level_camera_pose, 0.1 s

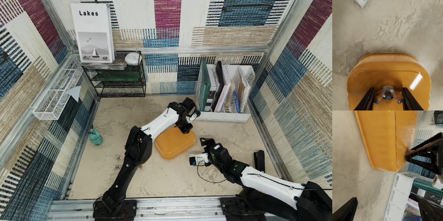R 188 792 376, -30 55 78, -20 -83 51, 88. L 104 804 497, 26 95 15, 53 -1 -85, 42. Camera 891, -1 78 62, 100 1 0
R547698344470555578480417551088 L526701374526595515553499415042

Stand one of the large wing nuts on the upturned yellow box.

R547698344470555578480416551089 L526700374526595516553499415055
